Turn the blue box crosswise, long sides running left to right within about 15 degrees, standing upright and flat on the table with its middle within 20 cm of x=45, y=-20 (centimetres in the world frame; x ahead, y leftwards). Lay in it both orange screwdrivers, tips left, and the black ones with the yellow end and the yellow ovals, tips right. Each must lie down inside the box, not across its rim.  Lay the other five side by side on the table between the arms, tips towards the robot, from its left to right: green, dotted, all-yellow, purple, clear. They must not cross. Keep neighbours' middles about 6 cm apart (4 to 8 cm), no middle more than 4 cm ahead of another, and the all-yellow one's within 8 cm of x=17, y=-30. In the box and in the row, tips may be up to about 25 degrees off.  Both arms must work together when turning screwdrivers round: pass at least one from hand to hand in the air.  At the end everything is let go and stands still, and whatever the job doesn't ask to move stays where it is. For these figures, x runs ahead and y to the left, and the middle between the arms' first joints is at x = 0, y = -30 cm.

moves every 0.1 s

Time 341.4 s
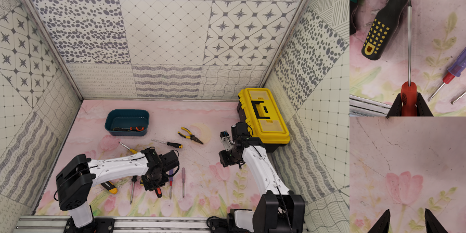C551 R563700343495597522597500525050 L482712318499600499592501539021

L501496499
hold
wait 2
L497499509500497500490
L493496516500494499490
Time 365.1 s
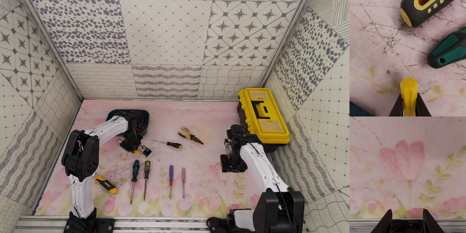C551 R563700331501600499600499499044 L448715366498600496443495418017

L500439501503499498490
L500451499503499499490
L500461498
L499473496
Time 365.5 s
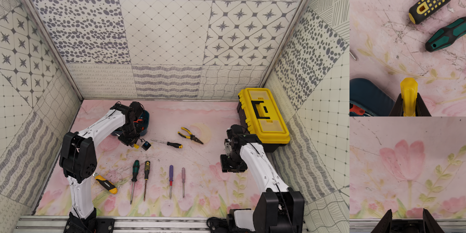C551 R563700331501600499600499499044 L449705367499600498443497418017

L498478496
L499482497
L499483498502499498490
L500483500503499498490
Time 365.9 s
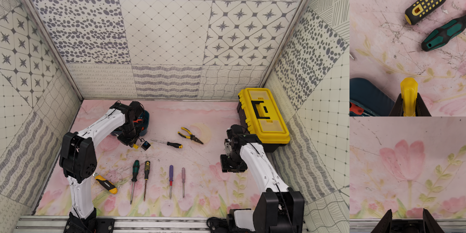C551 R563700331501600499600499499044 L448704366498600496443496418017

L500484500503499498490
L501484501504499498490
L501488501503499498490
L501494500
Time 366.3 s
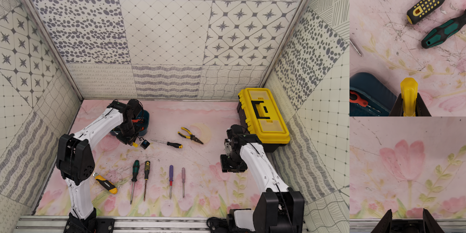C551 R563700331500600499600499499044 L448699366499600500443499418017

hold
L501503500
L501503500
L501503500
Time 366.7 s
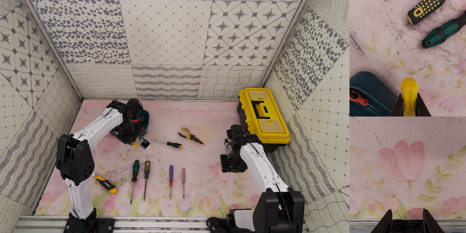C551 R563700331500600499600499499044 L449699366500600500443500418017

L501503500
L500503500
L500503500
L500502500
L500502500
L500502500
L503503498500495501490
L506504497500490501490
L513506492500478501490
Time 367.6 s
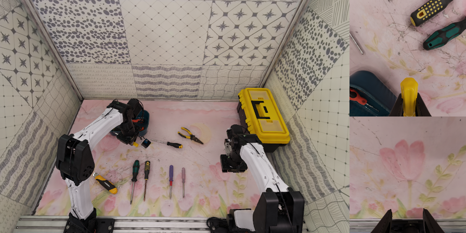C551 R563700331500600499600499499044 L449699366500600500447500415017

L519507486500468501490
L523508482500458500490
L524506481501451500490
L524503482502446500490
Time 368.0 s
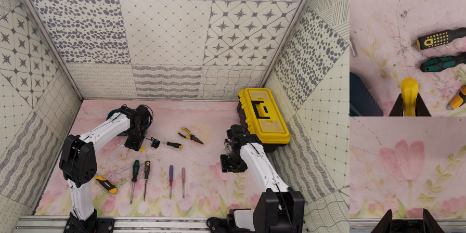C551 R563700331500600499600499499044 L457703360499600497483497402017

L525501483503444500490
L526502483503443499490
L525503483503442499490
L525505483503442499490
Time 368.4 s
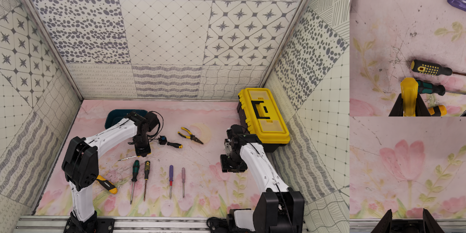C551 R563700331500600499600499499044 L465706353499600497534497406017

L526505484503442499490
L526506484503442499490
L526507484503442499490
L526509484503442499490
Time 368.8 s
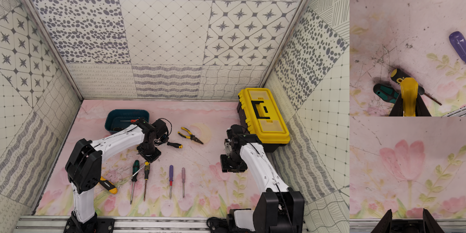C551 R563700331500600499600499499044 L474708346499600497577499436017

L526511484503442500490
L525513487503446499490
L523516489503450499490
L515525494502461500490
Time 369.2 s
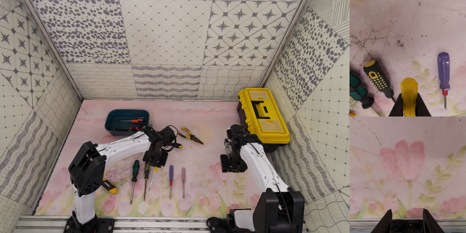C551 R563700331500600499600499499044 L481710341502600499597498474017

L509531497501472501490
L503536500500483502490
L499537500500490503490
L498529500501495503490
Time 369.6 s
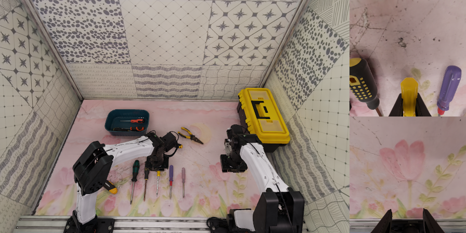C551 R563700331500600499600499499044 L483720339501600498600498498017

L498522501501497502490
L499514502
L499511502
L498509501501500503490
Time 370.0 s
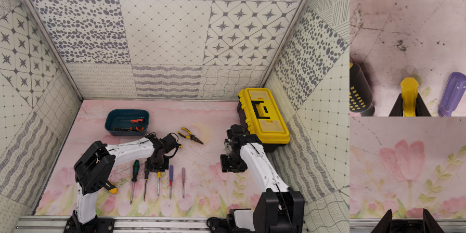C551 R563700331500600499600499499044 L483722339503600498600497499017

L497510500501500503490
L496510499500501504490
L496510499500501504490
L496508500501501503532
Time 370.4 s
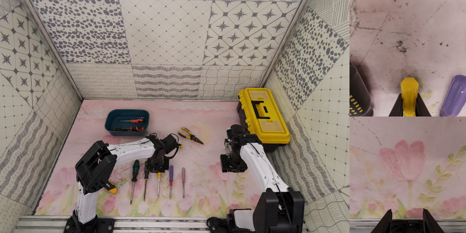C551 R563700331500600499600500499044 L483724339502600497600498500021

L497504501501501503532
L497501502502500502523
L499499502
hold
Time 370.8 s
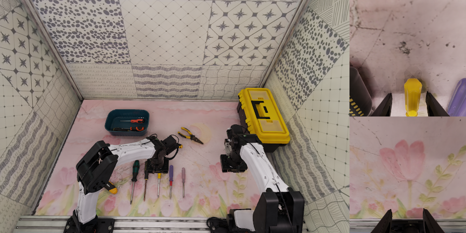C551 R563700331500600499600500499044 L482725339499600499600500499048

hold
hold
hold
L496490497498500501500
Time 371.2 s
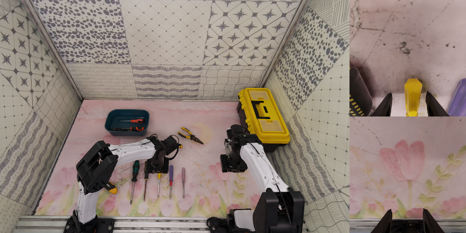C551 R563700331500600499600500499044 L482725339499600499600501499048

L492481493496500503500
L496464496498500502500
L502448502500501499500
L509447511504508496500
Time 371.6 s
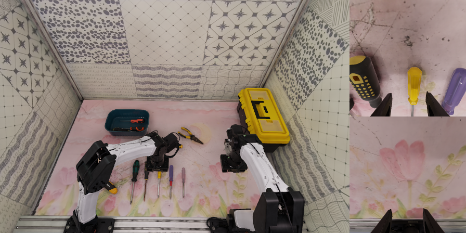C551 R563700331500600499600500499044 L482718339497600497600503499048

L511452515507515495500
L513465521509528496500
L516474527512540497500
L519481534514549497500
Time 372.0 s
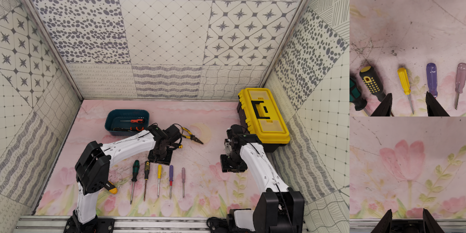C551 R563700331500600499600500499044 L487709345501600505598499481048

L521487538514554497500
L522494539514556496505
L523497540513558494505
L522497540511558492500
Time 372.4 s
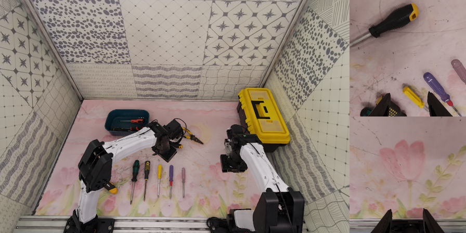C551 R563700331500600499600500499045 L491707353508599513576502435052

L524496540509559489500
L526497536507560487500
L526499531504560485500
L529499529503559483500
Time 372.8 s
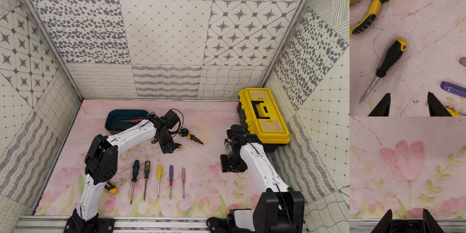C551 R563700331500600499600500499045 L496709365522597510534502406052

L530498528502558482500
L527496522502549483505
L523494515502540485505
L514493502500527489500
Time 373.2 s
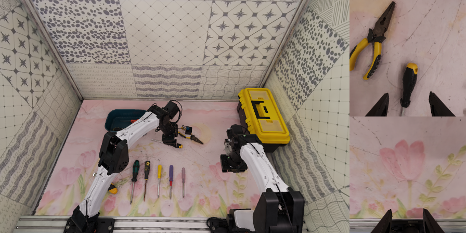C551 R563700331500600499600500499045 L504710377537593499487505401057

L509492496499517491500
L504493493498510493500
L504493496498506494500
L503494497498505494500
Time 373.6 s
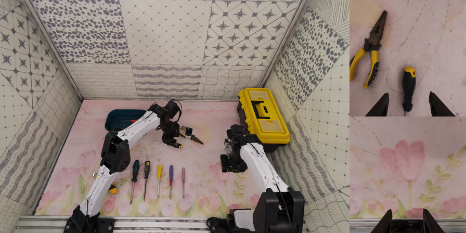C551 R563700331500600499600500499045 L505710376539592495478504403057

L503494498498504495500
L503494500499502495500
L503495501500501497500
L503496501
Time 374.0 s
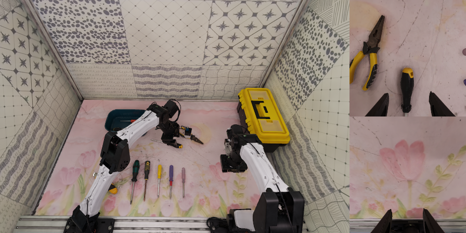C551 R563700331500600499600500499045 L505709375541591493476503403057

L502497501
L502497501
L501498502
L501498502
L501498502
L501498501
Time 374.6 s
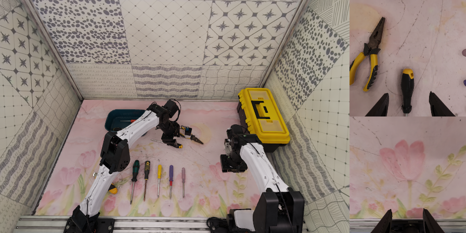C551 R563700331500600499600500499045 L506709375542590493475504403057

L501498501
hold
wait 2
L498505501499501501500
L497510502498502501500
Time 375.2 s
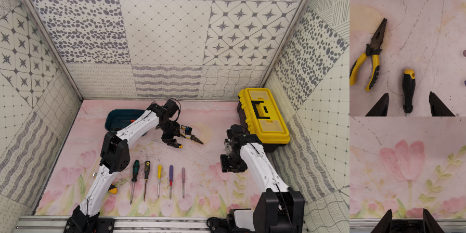C551 R563700331500600499600500499045 L506708376543590494475505403057

L498525504497504503500
L497543505495505504500
L494554501493504506500
L492553495492502506500
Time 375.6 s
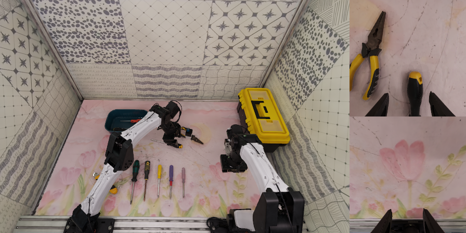C551 R563700331500600499600500499045 L507716378541591491472503404057

L493537494494501504500
L494527494496501503500
L495521496497501502500
L495519496497501502500
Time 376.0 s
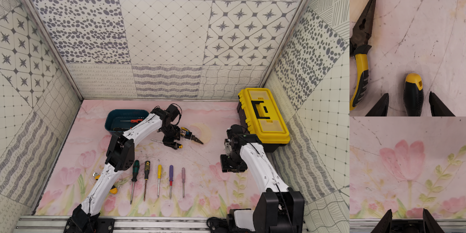C551 R563700331500600499600500499045 L506721378540591490472502404057

L495516496497501502500
L495515495497501502500
L494516495496501503490
L494516494496501503490
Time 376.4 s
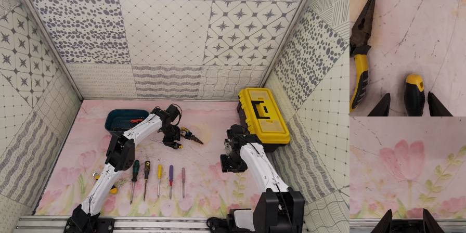C551 R563700331500600499600500499045 L506722378540591490471502404051

L494513495496500502460
L495510495497500502463
L496500496498500501479
L496492496499500501486
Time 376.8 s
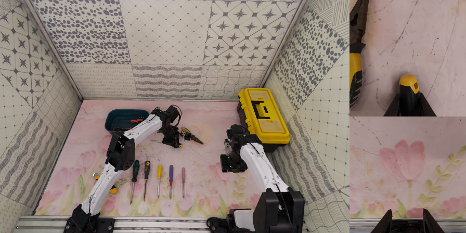C551 R563700331500600499600500499045 L506723377539591488471500404026

L496474496501500499486
L497457497504500497486
L497440497506500495490
L499424500509500492490
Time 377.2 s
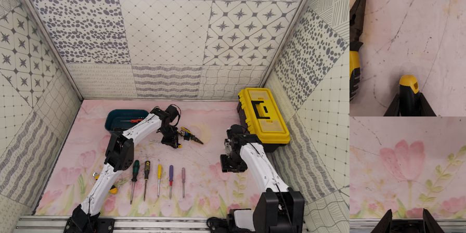C551 R563700331500600499600500499045 L504720376539591487471499404026

L502423504510500491490
L504432505510500491490
L504450504508500493490
L503463501505500495490
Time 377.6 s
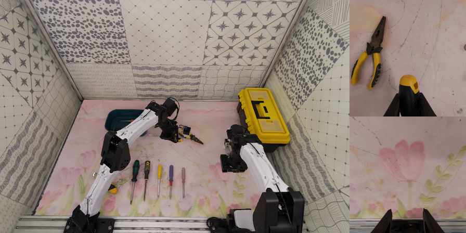C551 R563700331500600499600500499045 L504709377542590492471505404026

L504467500505500495490
L504468502505500495490
L505468502506500494490
L505468502506500494490
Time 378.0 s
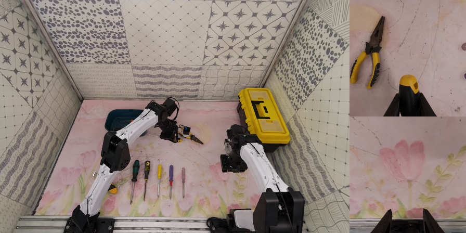C551 R563700331500600499600500499045 L504707377542590492471505404026

L505470502505500495490
L504478502504500496490
L504491501
L502501499
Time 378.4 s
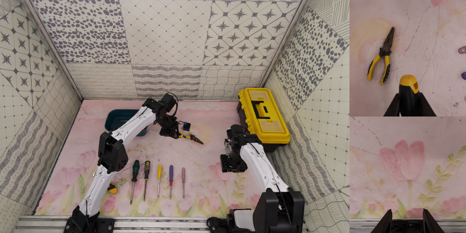C551 R563700331500600499600500499045 L505699378546588497471511405026

L501504499
L500504500
L500504500
L500504500
L500504500
L500504500
L500504500
L500504500
L500504500
L497502505500494499490
L494500510500488499490
L482495513498475499490
